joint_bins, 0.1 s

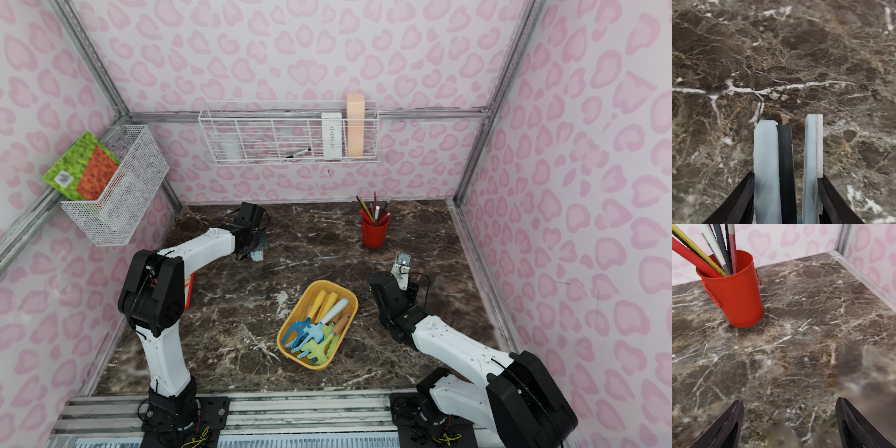R joints 33 62 26 -3 41 32, 297 -245 126, 85 -24 -48, -30 -95 -6, 70. L joints -19 112 81 -27 -18 -25, 473 199 86, 58 13 -81, 20 -98 -1, 40. Camera -152 -79 873, 66 0 -75, -2 -100 -2

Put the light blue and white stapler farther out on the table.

133 132 135 116 127 138 181 129 135 136 127 128 129 0
